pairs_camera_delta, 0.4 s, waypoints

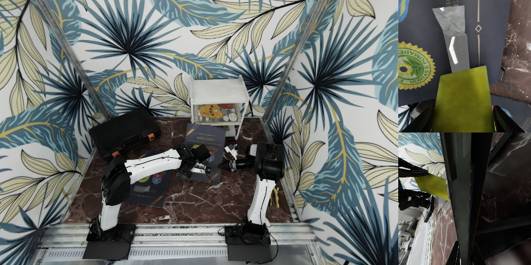R 116 187 926, -96 15 22, 23 10 97, 14. L -65 171 861, -10 25 96, -24 93 -27, 69. Camera 895, 3 -63 -78

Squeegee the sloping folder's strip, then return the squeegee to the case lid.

R: position x=+4 y=+8 z=+9 rotation rx=+0.3 ry=+1.5 rz=-2.6 grip=-14 | L: position x=+0 y=+3 z=+7 rotation rx=-0.3 ry=+0.2 rz=+0.0 grip=-14
